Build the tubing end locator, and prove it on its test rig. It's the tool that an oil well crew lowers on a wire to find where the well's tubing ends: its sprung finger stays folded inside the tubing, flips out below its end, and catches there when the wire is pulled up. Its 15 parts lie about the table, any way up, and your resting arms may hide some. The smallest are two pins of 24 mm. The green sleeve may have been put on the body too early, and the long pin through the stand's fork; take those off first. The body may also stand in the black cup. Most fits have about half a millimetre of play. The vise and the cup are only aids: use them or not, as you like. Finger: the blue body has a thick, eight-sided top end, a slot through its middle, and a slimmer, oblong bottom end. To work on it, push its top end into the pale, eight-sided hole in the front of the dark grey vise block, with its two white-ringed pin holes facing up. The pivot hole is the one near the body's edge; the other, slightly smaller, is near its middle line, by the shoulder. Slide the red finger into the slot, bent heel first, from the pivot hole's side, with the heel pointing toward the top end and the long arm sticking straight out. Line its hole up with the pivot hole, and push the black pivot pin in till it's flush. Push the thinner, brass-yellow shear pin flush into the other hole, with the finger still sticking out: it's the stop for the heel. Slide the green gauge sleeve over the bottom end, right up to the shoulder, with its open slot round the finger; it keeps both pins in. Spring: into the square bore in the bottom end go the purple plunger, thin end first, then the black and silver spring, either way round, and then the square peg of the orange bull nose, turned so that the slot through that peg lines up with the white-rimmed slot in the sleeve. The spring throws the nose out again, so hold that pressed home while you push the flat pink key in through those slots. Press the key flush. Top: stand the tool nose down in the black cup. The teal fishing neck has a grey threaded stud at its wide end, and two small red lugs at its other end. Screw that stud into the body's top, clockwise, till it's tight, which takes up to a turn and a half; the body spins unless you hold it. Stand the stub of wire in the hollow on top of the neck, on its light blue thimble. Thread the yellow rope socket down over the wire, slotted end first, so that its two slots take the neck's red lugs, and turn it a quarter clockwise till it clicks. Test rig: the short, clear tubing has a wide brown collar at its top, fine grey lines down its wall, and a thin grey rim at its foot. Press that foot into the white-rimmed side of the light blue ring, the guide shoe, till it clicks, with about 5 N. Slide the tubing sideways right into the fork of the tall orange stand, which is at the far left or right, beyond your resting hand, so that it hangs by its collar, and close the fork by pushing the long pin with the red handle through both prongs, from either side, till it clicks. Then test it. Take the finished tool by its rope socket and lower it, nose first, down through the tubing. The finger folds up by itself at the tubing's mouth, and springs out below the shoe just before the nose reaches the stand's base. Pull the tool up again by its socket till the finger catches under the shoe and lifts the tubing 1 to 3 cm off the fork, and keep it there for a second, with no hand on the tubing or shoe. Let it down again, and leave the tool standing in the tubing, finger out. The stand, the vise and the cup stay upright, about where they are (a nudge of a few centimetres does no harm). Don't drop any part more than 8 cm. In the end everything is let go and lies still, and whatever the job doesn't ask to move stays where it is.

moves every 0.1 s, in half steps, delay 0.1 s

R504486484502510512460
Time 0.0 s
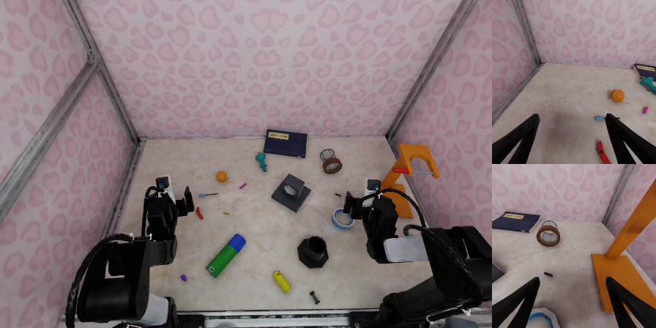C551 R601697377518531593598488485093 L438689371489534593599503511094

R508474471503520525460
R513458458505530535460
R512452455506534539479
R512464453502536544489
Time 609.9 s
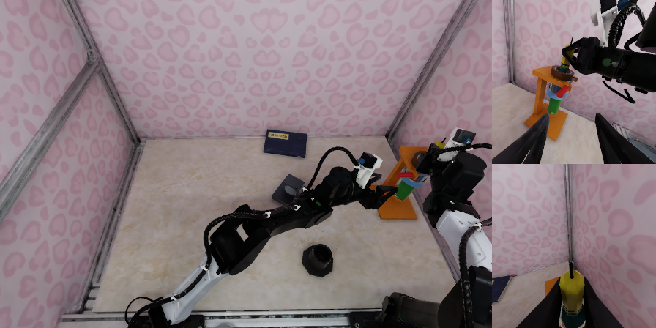C551 R640643383540509591591500459027 L600659359596506527528473408066

R497520501
R497514501
R497510501
R497506501
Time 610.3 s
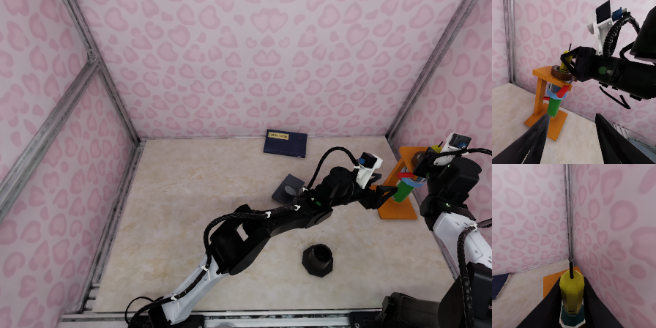C551 R639647383540510591591500459027 L600659359596506527528473408066

R497510501
R497512501
R497510501
R497504501
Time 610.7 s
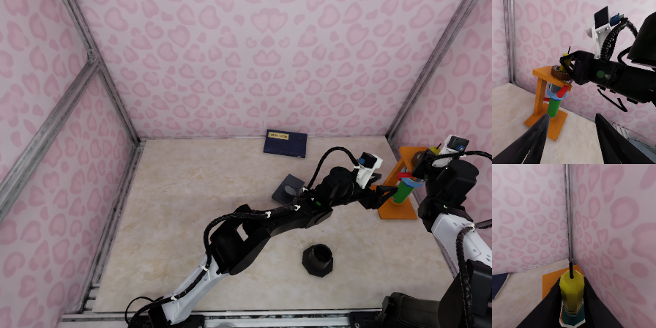C551 R639649383540509591591500459027 L600659359596506527528473408066

hold
R496502498
R496502498
R496502498
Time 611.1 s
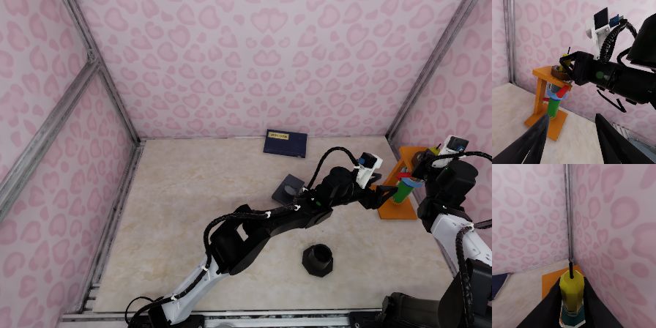C551 R640649383540509591591500459027 L600659359596506527528473408066

R496502498
R496502498
hold
hold
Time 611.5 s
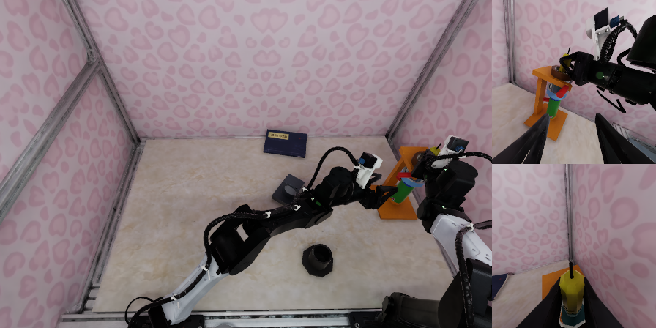C551 R639649383540508591591500459027 L600659359596506527528473408066

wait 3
R498492499
R498480499
R498470499
R499460497
R499450497
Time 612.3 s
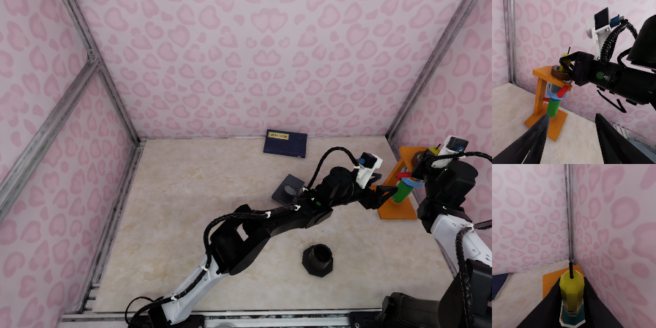C551 R639649383540509591592500460027 L600659359596506527528473408066

R499438497503500497490
R499434497506500496490
R499434497508500497490
R499438497506500496490
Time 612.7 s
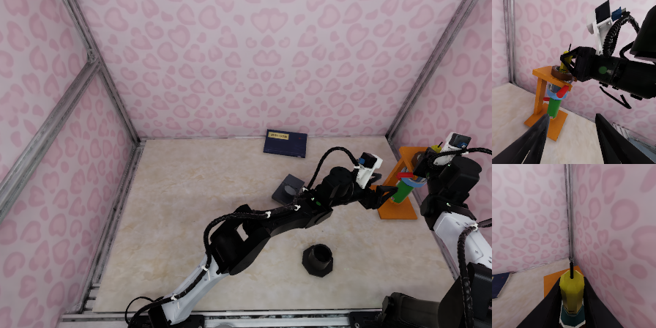C551 R639646383540511591592500460027 L600659359596506527528473408066

R500442496506500496490
R500442496506502496490
R500440496506502496490
R502438496506502496490
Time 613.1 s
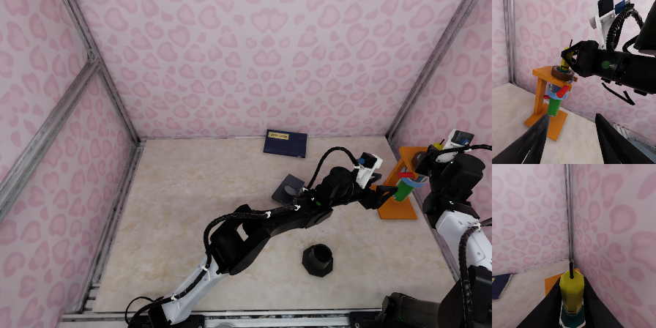C551 R639644383540511591592500460027 L600659359596506527528473408066

R500436496508502497490
R500436496508502497490
R500436494508502497490
R500442496506502496490
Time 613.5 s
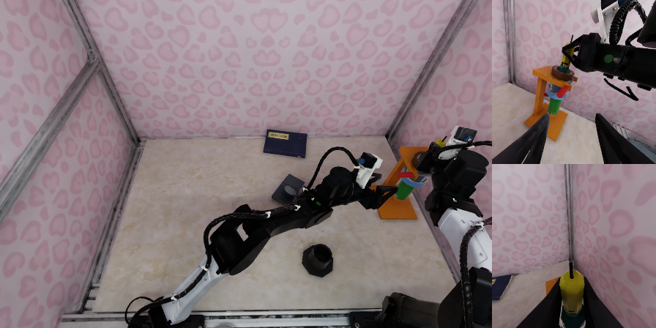C551 R639641383540511591592500460027 L600659359596506527528473408066

R500448496508502497490
R500452494506502496490
R500456494506502496490
R500454494508502497490
